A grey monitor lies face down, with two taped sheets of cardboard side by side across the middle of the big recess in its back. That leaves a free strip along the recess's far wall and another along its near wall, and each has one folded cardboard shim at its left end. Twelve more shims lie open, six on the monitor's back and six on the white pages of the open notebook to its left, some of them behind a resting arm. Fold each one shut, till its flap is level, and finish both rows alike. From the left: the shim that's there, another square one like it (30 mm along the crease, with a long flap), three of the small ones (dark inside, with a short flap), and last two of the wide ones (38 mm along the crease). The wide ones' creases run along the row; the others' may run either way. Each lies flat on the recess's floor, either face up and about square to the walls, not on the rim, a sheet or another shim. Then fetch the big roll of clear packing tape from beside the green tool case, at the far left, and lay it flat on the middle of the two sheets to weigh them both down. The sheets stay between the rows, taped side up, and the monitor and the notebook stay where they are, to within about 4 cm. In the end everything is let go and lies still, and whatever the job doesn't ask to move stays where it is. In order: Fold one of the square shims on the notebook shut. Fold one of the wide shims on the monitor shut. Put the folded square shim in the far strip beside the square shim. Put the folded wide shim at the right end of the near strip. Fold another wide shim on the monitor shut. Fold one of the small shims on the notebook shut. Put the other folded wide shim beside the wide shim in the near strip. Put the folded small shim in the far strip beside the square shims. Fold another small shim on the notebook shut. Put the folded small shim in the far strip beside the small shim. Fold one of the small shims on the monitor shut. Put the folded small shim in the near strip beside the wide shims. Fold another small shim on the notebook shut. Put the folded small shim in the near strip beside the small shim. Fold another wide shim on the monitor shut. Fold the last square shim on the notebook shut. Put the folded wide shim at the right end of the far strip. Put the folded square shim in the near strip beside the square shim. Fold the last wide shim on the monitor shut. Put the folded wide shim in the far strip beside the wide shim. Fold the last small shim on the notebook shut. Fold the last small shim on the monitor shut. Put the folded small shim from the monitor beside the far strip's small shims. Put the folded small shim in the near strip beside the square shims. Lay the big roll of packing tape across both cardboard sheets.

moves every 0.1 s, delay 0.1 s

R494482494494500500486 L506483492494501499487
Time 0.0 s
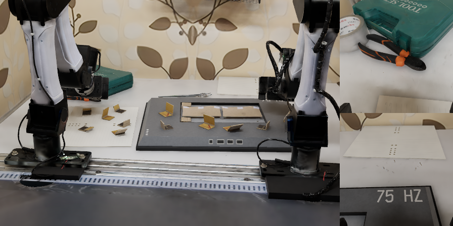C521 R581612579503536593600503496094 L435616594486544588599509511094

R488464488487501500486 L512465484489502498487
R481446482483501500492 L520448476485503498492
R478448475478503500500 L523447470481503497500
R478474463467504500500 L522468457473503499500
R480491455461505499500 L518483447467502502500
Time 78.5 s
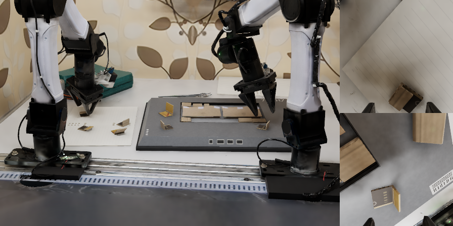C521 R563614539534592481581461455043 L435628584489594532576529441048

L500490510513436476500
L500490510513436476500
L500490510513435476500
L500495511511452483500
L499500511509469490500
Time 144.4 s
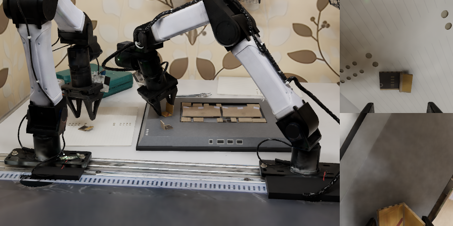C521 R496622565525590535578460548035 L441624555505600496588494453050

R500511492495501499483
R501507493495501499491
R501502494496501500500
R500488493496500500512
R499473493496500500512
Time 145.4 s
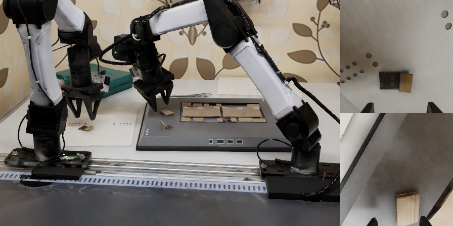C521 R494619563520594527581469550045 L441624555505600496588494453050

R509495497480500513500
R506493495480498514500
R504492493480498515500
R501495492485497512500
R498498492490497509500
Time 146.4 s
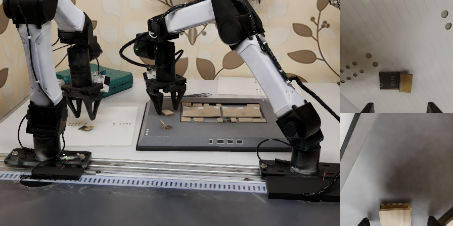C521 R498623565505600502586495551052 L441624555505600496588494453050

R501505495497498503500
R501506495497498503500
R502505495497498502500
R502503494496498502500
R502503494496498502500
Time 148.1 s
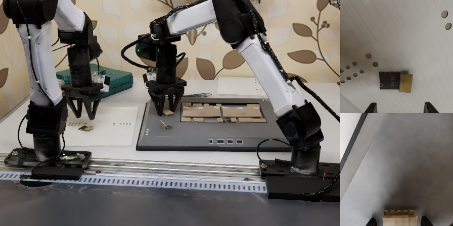C521 R497624565501600501585499552033 L441624555504600497587495452040

R503498497 L501522498502500504500
R503489497 L498523499501498503500
R503480497 L498525499500498502500
R512471501499493499500 L498522499
R518464507501487500500 L498519499
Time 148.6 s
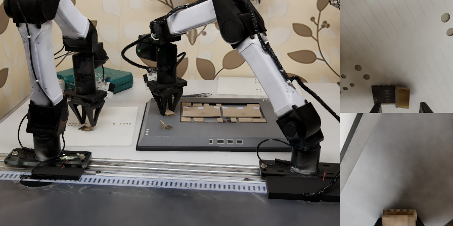C521 R498624564502600500585498553026 L443629554501600499586499449036

R527465513503482502500 L499513499
R534464519504480504500 L499511498
R538467520505479504500 L498510496
R537473520505477504500 L498510495498498502500
R535480518505476503500 L498510494497499502500
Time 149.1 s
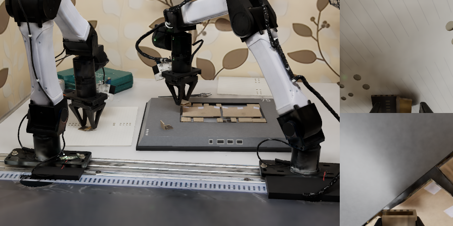C521 R510616568502600500573499568026 L443631556502600501586499449036

R534483519505475504500 L498510494497499502500
R534484520506475504500 L497508495
R534483522507475504500 L498504497
R533484522507475504500 L498503497
R532485522507475504500 L499503496
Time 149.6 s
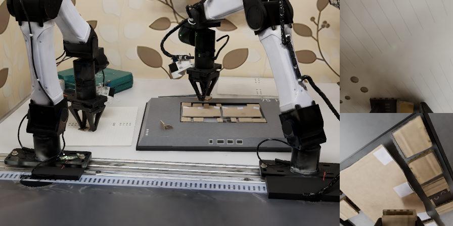C521 R527615573501600501552499585026 L442633555501600500587499450036

R533487521507474504500 L499503496
R533488520507474504500 L498503497
R533489520507474504500 L498503497
R529490519507475504500 L498503496
R519489515506481504500 L499503496
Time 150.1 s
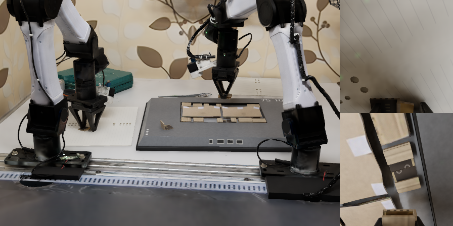C521 R543616580499600504528497596026 L442633555501600500587499450036

R514492512506483504500 L499503496
R511494511506484504500 L498503496
R510496510505486503500 L498503497
R510495510505488503500 L498503496
R506492509505492503500 L499503496
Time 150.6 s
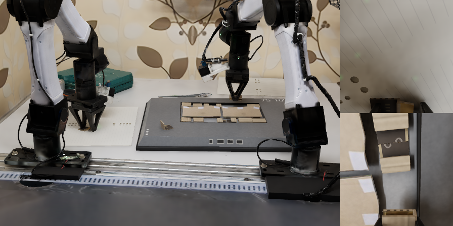C521 R551619583497600506509494599026 L442633555501600500587499450036

R502495505503494502500 L499503496
R500495503502497502500 L499503496
R500497502500498501500 L498503497
R501500501 L498503496
R502502500498500500500 L498503496
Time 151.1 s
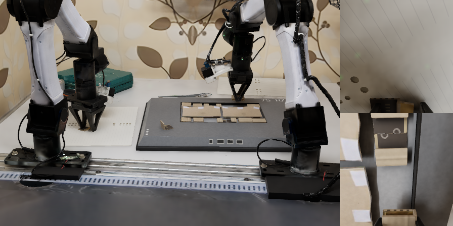C521 R552620584497600507503493600026 L442633555501600500587499450036

R502504500 L499503496
R502504500 L499503496
R502503500 L498503496
R502502500 L498503497
R502502500 L498503497
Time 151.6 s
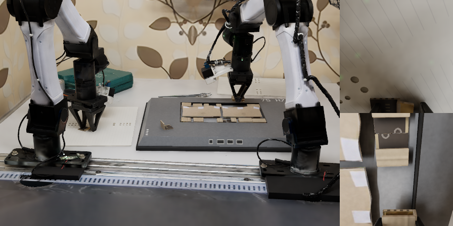C521 R552620584497600507503494600026 L442633555501600500587499451036

R502502500 L499503496
R502502500 L499503496
L499503496
L498503496
L498503496
R499498500 L498503496
R498498500 L499503496
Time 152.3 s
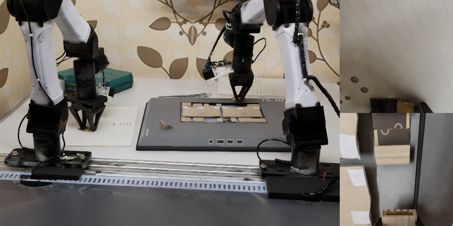C521 R553621584497600505503495600026 L442633555501600500587499451036

R498498501 L499503496
R498498501 L499503496
R499498502 L498503496
R499498502 L498503496
R499498502 L498503497
L499503496
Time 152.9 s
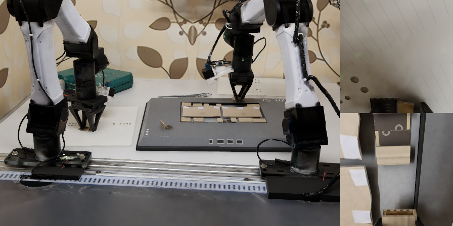C521 R553621584497600505503495600026 L442633555501600500587499451036

L499503496
L499503496
L498502497
R502505499499500498500 L498503496
R504509498498500496500 L498503496
R505509498498500496500 L499503496
R505509498498500496500 L499503496
R505508498498500497500 L499503496
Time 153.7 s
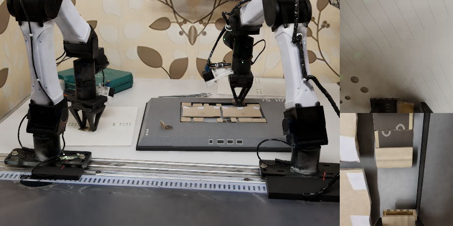C521 R553623583497600503503497600026 L442633555501600500587499451036

R505507499498500497500 L498503496
R505508499498500497500 L498503497
R505508499498500496500 L499503496
R504505499499500497500 L499503496
R506503500500500496500 L499503496
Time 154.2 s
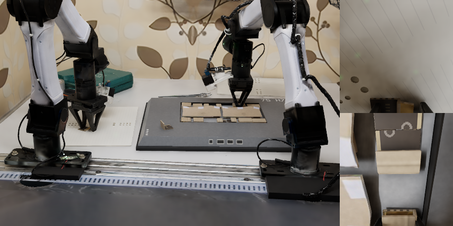C521 R553626583498600500503500600026 L442633555501600500587499451036

R508501501501500495500 L498503496
R508500501501500495500 L498503496
R507500500501500495500 L498503496
R506500500501500496500 L499503496
R505500500501500497500 L499503496
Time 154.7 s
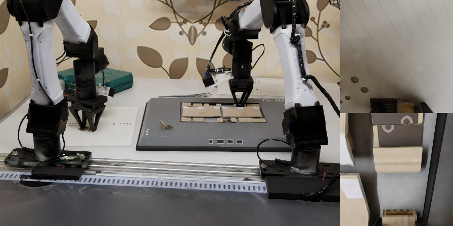C521 R554626583500600500503500600026 L442633555501600500587499451036

R505500500500500497500 L499503496
R505500500500500497500 L498503496
R504500499 L498503496
R503500499 L498503496
R502500499 L499503496
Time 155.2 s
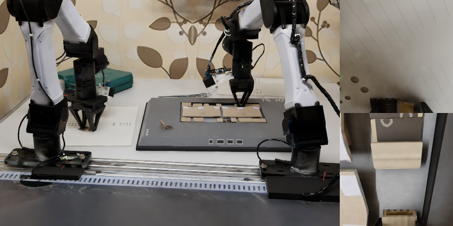C521 R555626583502600500503500600026 L442633555501600500587499451036

R502500499 L499503496
L499503496
L498503496
R500500499500500500504 L499503496499500500488
L499503496499500500488
R500493500502500501500 L500503496498500499493
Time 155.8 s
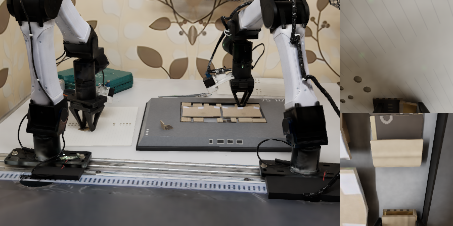C521 R555626583503600500503500600028 L442633555499600501587501451028

R499487501503500501500 L500503495497500497500
R498473504507500503500 L501502495493500490500
R497460506511500504500 L502501494490501483500
R490451501510506506500 L503500495487501478500
R483450494507512507500 L504500495486503475500
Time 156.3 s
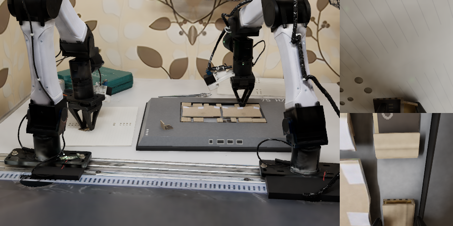C521 R555622583503600503504497600029 L442632556509600496588491453025

R475460485502518509515 L503500494485504475495
R466469478498521510515 L502500494486504474495
R460476472497522511508 L501501495488504478494
R459477472497524511500 L498501496491504482500
R459479472497525512500 L498502496495505489500
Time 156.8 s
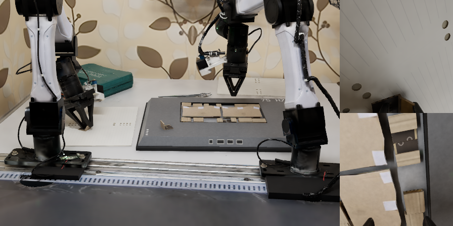C521 R547612577499600503522497598044 L442631556538590479580457459021

R461482470496525512500 L498502497498505495500
R462486468494526511500 L498503498500505499500
R461488468493526511500 L498503498500504500500
R460489468493526511500 L498503498500503500500
R460489468493526511500 L498503498499503500500
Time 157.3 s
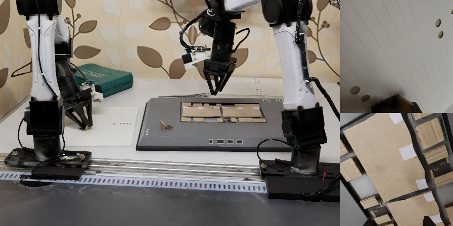C521 R533609567491600499546505588044 L442631556544587477577450459019

R460490469494526511500 L498503498
R459490471494526511500 L498503498
R458491472494525511500 L498503498
R457492474493525511500 L498503498
R457493474493525511500 L498503498
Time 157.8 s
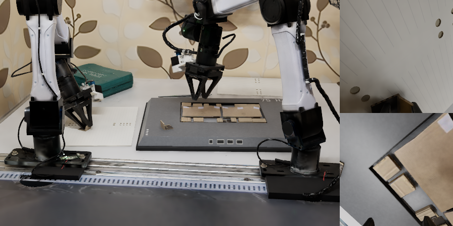C521 R520609554485599492567516572044 L442631556544587477576450459019

R457494474493526511500 L498503498
R468493483495520510500 L498503498
R470493485496518510500 L498503498
R472493488496517509500 L498503498
R472494487496516509500 L498503498
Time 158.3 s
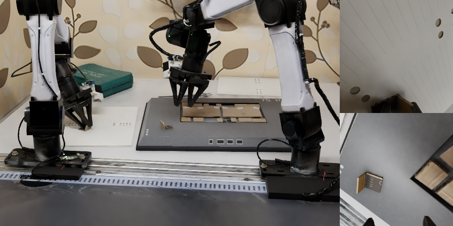C521 R509611546479597488581524553044 L442631556544587477576450459019

R475493489498512509500 L498503498
R478495492498510508500 L498503498
R482497494498509508500 L498503498
R482497495498508508500 L498503498
R483499494498507508500 L498503498
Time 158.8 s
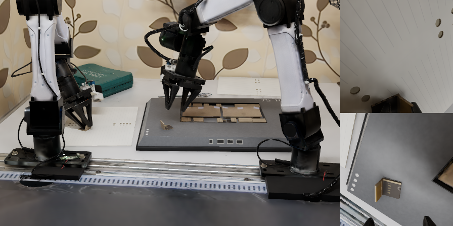C521 R503613542475596486587528541044 L442631556544587477576450459019

R483498495499507507500 L498503498
R483498495499506507500 L498503498
R483498495499506507500 L498503498
R485498496499505507500 L498503498
R487497497499504507500 L498503498
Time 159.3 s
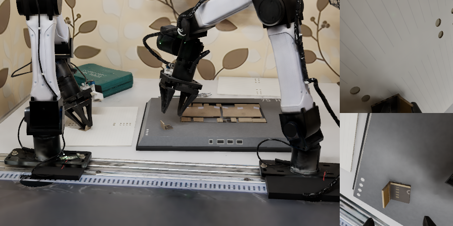C521 R501614540473595486589530534044 L442631556544587477576450459019

R489496499500502506500 L498503498
R489495499500501506500 L498503498
R490495499501501506500 L498503498
R490494499501501506500 L498503498
R492495499501500505500 L498503498
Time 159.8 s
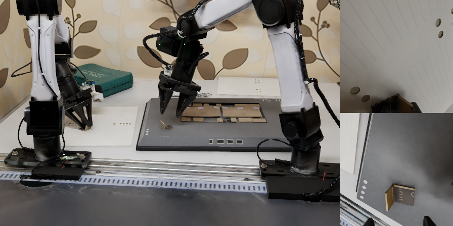C521 R500615540471595486589532531044 L442631556544587477576450459019

R494493500501500504500 L498503498
R496493501501500503500 L498503498
R499495501 L498503498
R500497500 L498503498
L498503498
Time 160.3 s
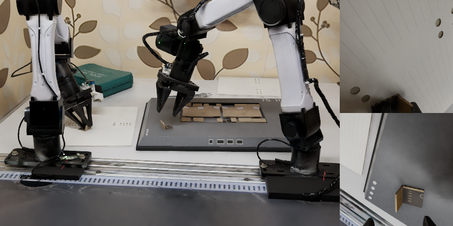C521 R498614540467593486588536531044 L442631556544587477576450459019

L498503498
L498503498
L498503498
R500512500501500500500 L498491498
R498524500502500501500 L498479498
R498528500 L496476500503499506506
R496525502 L494474502506495513506
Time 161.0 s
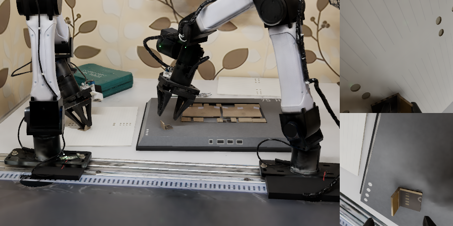C521 R498617539467593486588536532044 L441630555542587476577451459019

R495522505501500501500 L495481504507495511527
R497524504 L497491501503496506524
R499522503 L498504498500498502513
R500519501498500497500 L499508499
R500515502498500497500 L501511501
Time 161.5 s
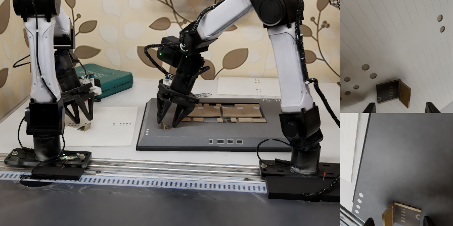C521 R498622539465593488587537532044 L440627556533593482583462459047

R500515502499500497500 L501512503
R503516502498500497500 L502509504
R505517503498500497500 L502505505
R508517504498500497484 L502504504
R510517504498500497484 L502504503
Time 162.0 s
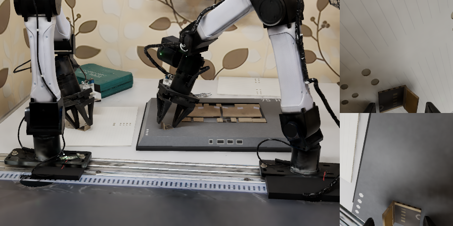C521 R498622539465593488587537532041 L439630555533593481583462459047

R509514503498500497472 L502504503
R507511503499499497481 L502504503
R505507502499499497490 L502504503
R505505502499499497500 L502504503
R507492503499499497500 L502504503
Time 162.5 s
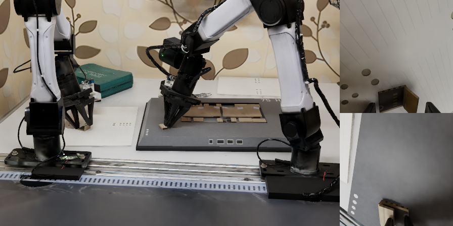C521 R499623539465593487587538532009 L439630555533593481583462459047

R508480504499499497500 L502504503
R506479505 L502504503
R504482507505495493500 L502504503
R505489505509491487500 L502504503
R503496504512488481539 L502504503
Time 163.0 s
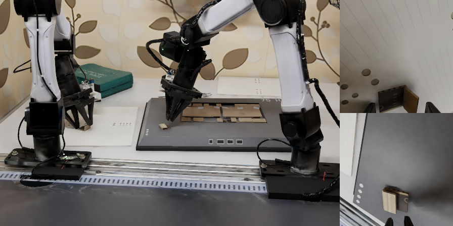C521 R500617539468594487588534532009 L439630555533593481583462459047

R500503500513485477539 L502504503
R501511500512485473520 L502504503
R504515501511485471500 L502504503
R509513504510471477500 L502504503
R512510505508456484500 L502504503
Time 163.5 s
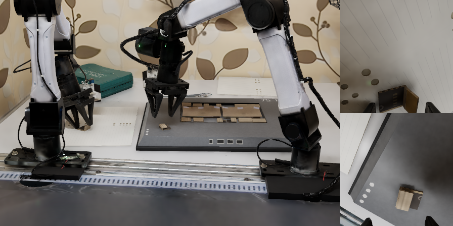C521 R495616538490599496585511552048 L439630555533593481583462459047

R514507506506443490500 L502504503
R511507506504436493500 L502504503
R507507506503432495500 L502504503
R505506506503430495500 L502504503
R505506505502429495500 L502504503
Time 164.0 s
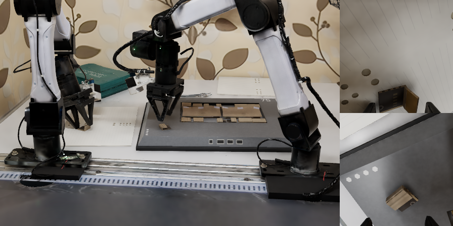C521 R497616538497600500535501594048 L439630555533593481583462460047

R505506505502428496500 L502504503
R504512505501447496500 L502504503
R503517505501466496500 L502504503
R503520505501482496500 L502504503
R504520504500490496500 L502504503
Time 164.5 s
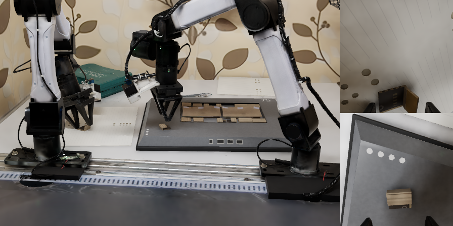C521 R497616539497600501472498596048 L439630555533593481583462460047

R505521503500495495500 L502504503
R506522502499497495500 L502504503
R506522502499498494500 L502504503
R506523501499498494500 L502504503
R505523501499498494500 L502504503
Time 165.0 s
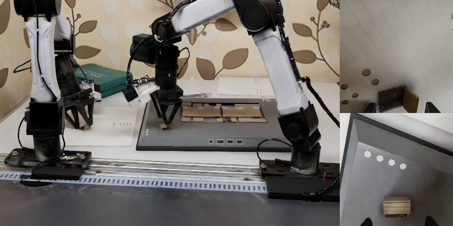C521 R497619539496600502467497594048 L439630555533593481583462460047

R506520501499498494500 L502504503
R506518501499498494500 L502504503
R506516501499499494500 L502504503
R506515501499499495500 L502504503
R507514500499499494500 L502504503
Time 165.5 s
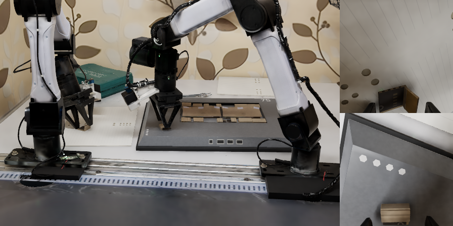C521 R497621540496600502467497594048 L439630555533593481583462460047

R507514500499499494500 L502504503
R507512500499499495500 L502504503
R505507500499499497500 L502504503
R504502500 L502504503
R504502500 L502504503
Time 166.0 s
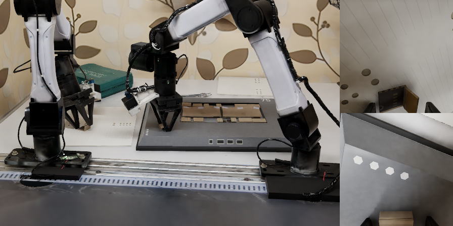C521 R497624540499600501466498594048 L439630555533593481583462460047

R504500500500499498476 L500505504
R504498499500499498476 L497507505
R503497500500500499487 L494509507501500498482
R502497500 L492510508501500499482
R501490500 L495508506501501499471
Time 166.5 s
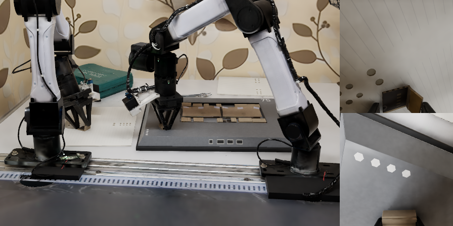C521 R498624540500600502466499594026 L438631556533592482584462461034

R501483500 L499505504501502499481
R508475507500502500500 L501504503501502499489
R513468516501504501500 L501503503502502498500
R521468524502506502500 L499489504
R527468531503508503500 L497476505
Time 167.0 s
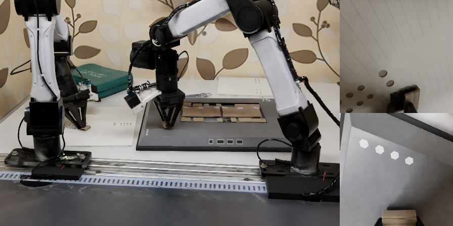C521 R501622541503600500467501594026 L437631556534592482584462461012

R528469533504508504500 L496476506504498506500
R528473533505507504500 L497478507505494513500
R528477531504506503500 L501483504507490519537
R529480530504505503500 L506489501507487521537
R530482530504505502500 L506494499508484522521
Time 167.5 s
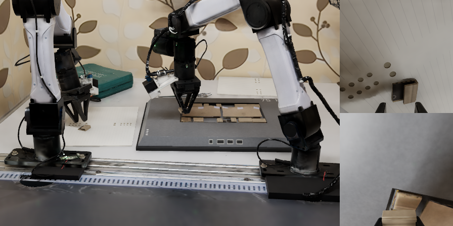C521 R513617553502600502478499598026 L437627558522597487589475463037

R530482530504505503500 L505496502510482523500
R530483530504506503500 L501495506508466517500
R530483531504506503500 L497494508507450511500
R529484532505506503500 L495493509505437506500
R527484533506505504500 L496493508504432503500
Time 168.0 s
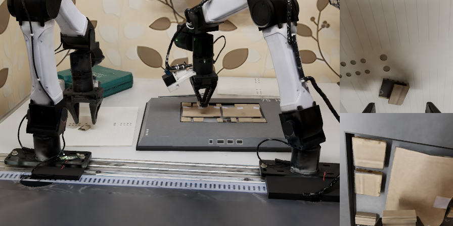C521 R526617564503600502488498599026 L441628556502600495600498492048

R526484535506505504500 L498492507504431502500
R525485537507505504500 L499492506504430501500
R524488539507506504500 L499492506504429501500
R524494536505505503500 L499492506504431501500
R516497527504503502500 L499492505504448501500
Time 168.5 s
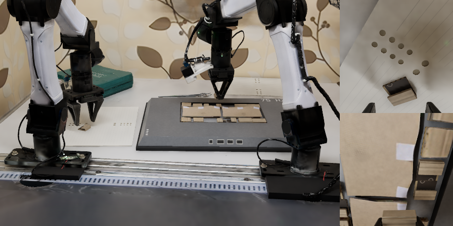C521 R539615575501600506497494600026 L440628557501600497574501567048

R513501523503503502500 L499498505504467500500
R511502521503503503500 L499502505504483500500
R510502522504503503500 L499504505503491500500
R509500520504503503500 L499502505503495500500
R503501515502502503500 L499502505502498500500
